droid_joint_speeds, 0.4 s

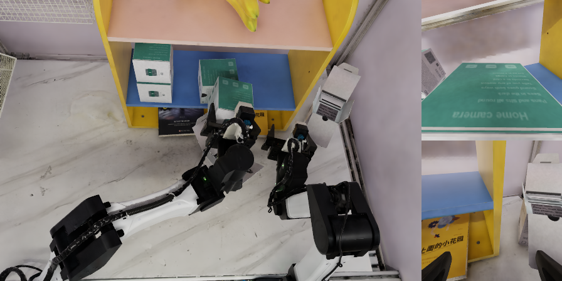R joints 2 104 25 68 16 5, 422 -325 102, 96 -23 -19, -24 -97 -2, 94. L joints -61 122 94 22 -57 7, 396 -129 259, 100 -7 -6, -8 -97 -22, 81. Camera -4 -15 950, 42 -8 -90, -3 -100 8

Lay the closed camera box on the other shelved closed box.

[0.00, 0.00, 0.00, 0.00, 0.00, 0.00, 0.00, 0.01, 0.20, 0.16, 0.21, -0.09, 0.09, 0.27]
